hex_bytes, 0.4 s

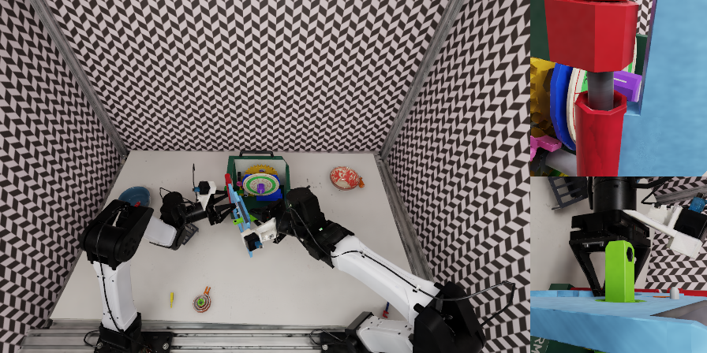R -27 646 393, -76 44 47, -21 -86 47, 20. L -115 741 512, 90 2 43, 43 -7 -90, 52. Camera 870, 0 77 64, 100 0 0

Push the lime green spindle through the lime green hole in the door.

8058007FF800800800FFF8067F58078188048006F3
